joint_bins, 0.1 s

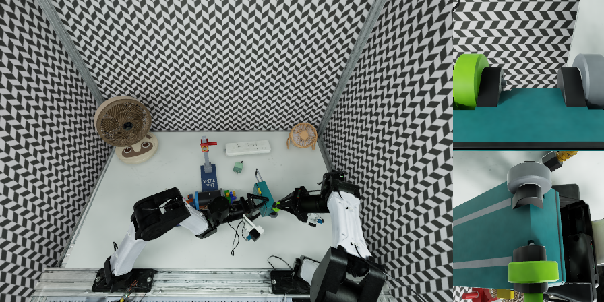R joints -21 68 51 -72 -52 92, 212 -243 180, 28 72 -63, -92 38 3, 10. L joints -60 129 55 72 13 91, 239 -192 120, 28 -96 -2, -1 2 -100, 81. Camera -114 -60 871, 64 1 -77, 1 -100 -1

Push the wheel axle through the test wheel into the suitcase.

127 127 130 131 120 128 0 128 131 126 122 128 129 188
